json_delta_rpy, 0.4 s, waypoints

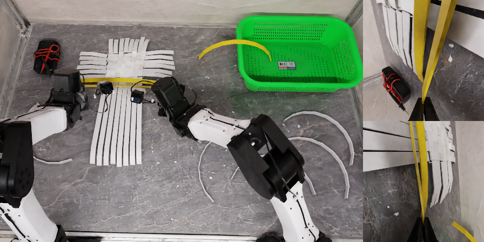R 472 40 38, 77 23 -60, 64 -18 75, 1. L 481 326 36, 70 23 -67, -66 -15 -74, 1. Camera 4 -2 859, 40 -1 -92, 0 -100 1

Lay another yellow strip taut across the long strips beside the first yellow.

{"right": {"position": {"x": 3.5, "y": -11.5, "z": -1.1}, "rotation": {"roll": 1.5, "pitch": 0.1, "yaw": -2.0}, "grip": 0.16}, "left": {"position": {"x": -0.1, "y": 7.3, "z": -3.6}, "rotation": {"roll": -0.5, "pitch": -0.5, "yaw": 1.4}, "grip": 0.16}}
